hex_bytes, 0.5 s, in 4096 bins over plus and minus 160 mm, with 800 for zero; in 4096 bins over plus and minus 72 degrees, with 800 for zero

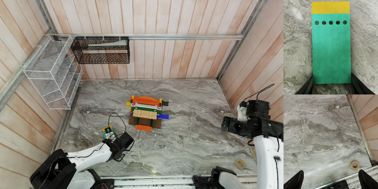R 438 656 330, 15 89 44, 95 0 -31, 93. L -163 872 323, -25 84 47, 91 3 42, 59. Camera 887, 0 78 63, 100 0 0

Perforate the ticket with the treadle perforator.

80080080080080080000076E65C7578BC7B5852251
